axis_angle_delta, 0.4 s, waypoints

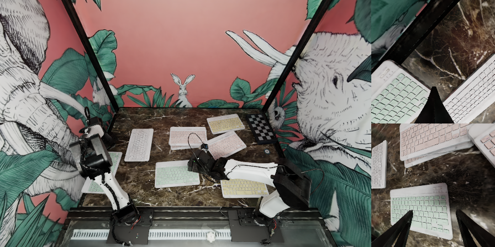R 239 -5 72, 49 32 -81, 0 -93 -37, 80. L 374 494 46, 24 3 -97, 70 -70 15, 0. Camera -132 60 869, 64 -1 -77, 0 -100 1

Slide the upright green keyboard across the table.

right position: 0.0 0.0 0.0; rotation: 0.66 0.05 -0.75 0.1; gripper: 8.0
left position: 0.1 -0.7 -2.4; rotation: -0.42 0.19 -0.89 4.1
